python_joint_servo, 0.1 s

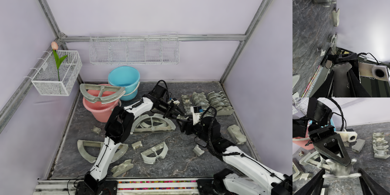R joints 24 57 24 10 -8 18, 299 -149 159, 78 49 -38, 37 -86 -34, 72. L joints -38 136 110 -26 76 -54, 325 -142 153, -47 -87 -18, 14 -27 95, 31. Camera -122 62 864, 64 -1 -77, -1 -100 0
right.servo_j([0.417, 0.997, 0.425, 0.177, -0.139, 0.313])
right.gripper.move(0.072)
left.servo_j([-0.663, 2.376, 1.926, -0.450, 1.330, -0.937])
left.gripper.move(0.031)

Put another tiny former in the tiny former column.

right.servo_j([0.414, 0.998, 0.431, 0.174, -0.140, 0.312])
left.gripper.move(0.000)
